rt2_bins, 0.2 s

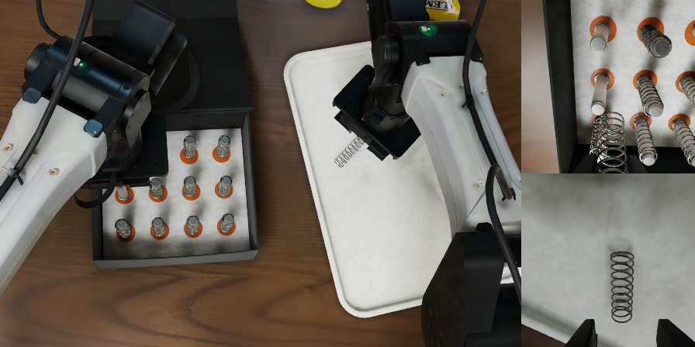R 414 -217 67, -1 0 -100, -68 -73 1, 29. L 342 75 145, 1 0 -100, 9 -100 1, 14. Camera 158 1 872, 24 -10 -96, 0 -99 11

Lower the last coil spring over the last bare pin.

0 128 128 127 128 128 128 171 128 128 128 128 129 128 255
